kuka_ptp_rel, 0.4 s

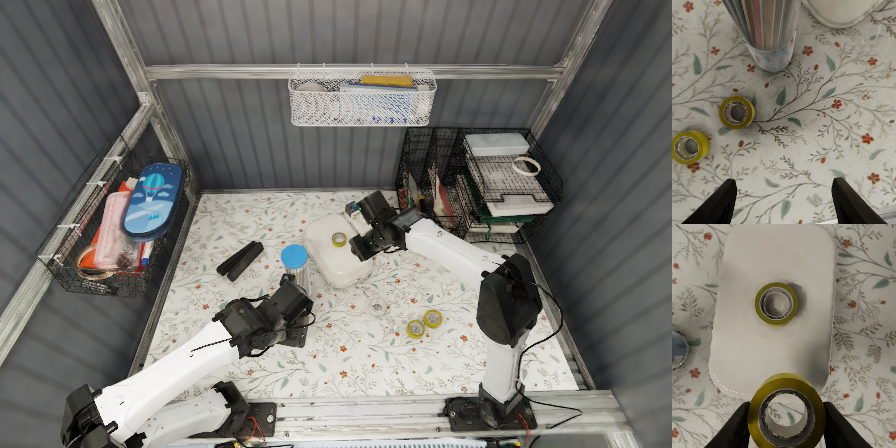R joints 35 111 94 -43 1 1, 397 -20 137, 41 29 -87, 57 -82 0, 47. L joints -47 58 47 -59 -15 -33, 176 173 129, 41 -10 -90, -21 -98 1, 69. Camera -133 62 889, 63 -1 -77, -2 -100 0

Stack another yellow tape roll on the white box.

R: PTP_REL {A1 1.19, A2 5.62, A3 8.20, A4 -2.31, A5 -0.05, A6 0.46}
R: GRIP(1.7)
L: PTP_REL {A1 17.28, A2 -12.47, A3 -9.58, A4 1.01, A5 6.35, A6 14.86}
L: GRIP(70.0)
